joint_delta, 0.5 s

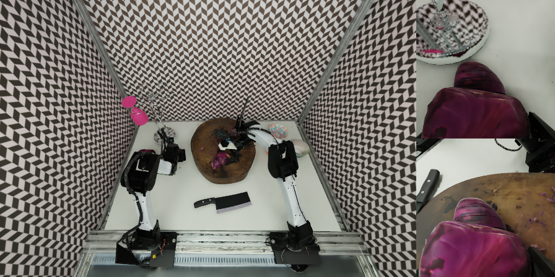R joints 20 139 119 -74 -55 -96, 382 -13 96, -34 74 -58, 91 41 -1, 83. L joints -10 113 46 30 -14 -10, 466 271 22, 80 11 -59, 14 -99 0, 83. Camera -112 46 882, 62 2 -78, 1 -100 -2

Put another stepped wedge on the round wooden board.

R491407420564499596489 L500500500500500500493
